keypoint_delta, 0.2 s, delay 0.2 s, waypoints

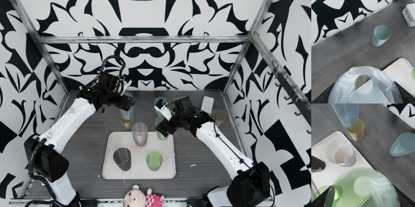R 43 686 437, -54 73 41, 61 1 79, 82. L -140 644 541, 36 75 56, 85 0 -53, 82. Camera 919, 1 78 63, 100 -1 0

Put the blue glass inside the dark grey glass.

R459491386514500527490496489 L482482363492497499540495489
